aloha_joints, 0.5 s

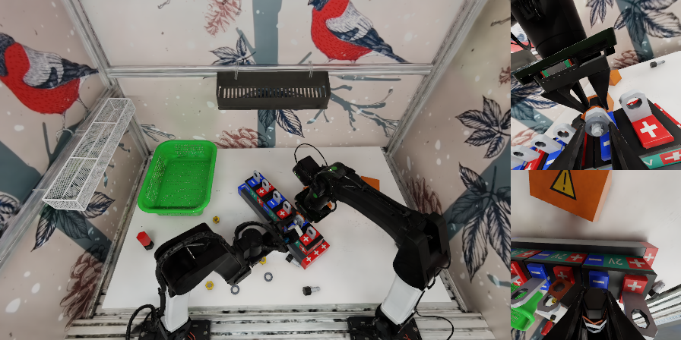R joints 34 102 91 -68 -1 87, 311 -98 143, 13 12 -98, -80 -58 -17, 26. L joints -51 108 32 76 3 33, 283 -60 141, 59 -81 -2, -69 -49 -53, 29. Camera -111 72 887, 64 -1 -77, -2 -100 0
[-0.885, 1.885, 0.554, 1.334, 0.051, 0.580, 0.32, 0.592, 1.788, 1.591, -1.181, -0.026, 1.512, 0.29]

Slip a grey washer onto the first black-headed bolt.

[-0.890, 1.904, 0.597, 1.298, 0.046, 0.575, 0.00, 0.594, 1.793, 1.594, -1.183, -0.043, 1.512, 0.00]
